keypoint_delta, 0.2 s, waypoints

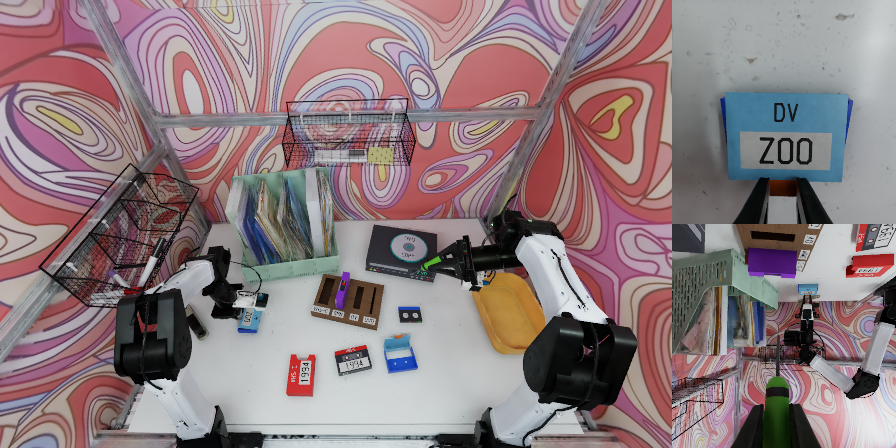R 218 575 422, -88 43 19, -20 2 -98, 15. L -321 801 417, 10 100 0, -4 1 -100, 20. Camera 843, -2 71 70, 100 3 0

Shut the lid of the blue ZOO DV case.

R500500500497500484503500515 L502522499490500501488501492
